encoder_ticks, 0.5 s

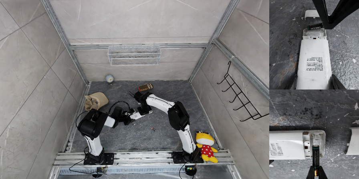R joints 41 127 102 -65 0 18, 321 -23 51, 0 0 -100, 39 -92 0, 9. L joints -22 106 31 31 34 29, 305 74 17, 33 -75 -58, -91 -41 0, 53. Camera -105 55 907, 63 0 -78, -1 -100 -1
2516,3492,3204,1311,2049,2258,9,1794,3249,2404,2395,2436,2375,53

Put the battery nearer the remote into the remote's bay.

2526,3481,3154,1365,2063,2267,0,1794,3249,2404,2395,2436,2375,40
